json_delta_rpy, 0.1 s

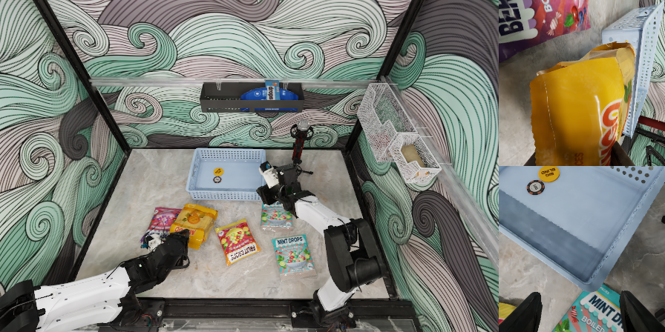R 411 -131 139, 63 43 -65, 55 -84 -2, 61. L 227 159 88, 81 -17 -56, 54 -16 83, 43. Camera -118 -74 912, 64 1 -77, 1 -100 0

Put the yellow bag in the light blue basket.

{"right": {"position": {"x": -1.5, "y": -1.9, "z": 0.3}, "rotation": {"roll": 0.0, "pitch": -0.2, "yaw": 0.1}}, "left": {"position": {"x": -0.6, "y": 0.6, "z": 2.0}, "rotation": {"roll": 0.0, "pitch": -0.3, "yaw": 0.1}, "grip": 0.01}}
